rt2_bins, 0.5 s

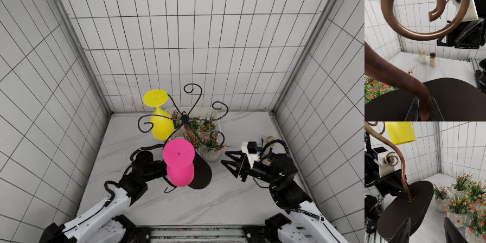R 212 -107 297, 47 88 -7, 86 -48 -17, 43. L 219 38 268, 36 -92 -13, -93 -36 -3, 11. Camera -129 53 905, 66 1 -75, 0 -100 -2

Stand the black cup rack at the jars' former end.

0 149 86 131 116 123 84 136 147 177 135 128 129 161 255
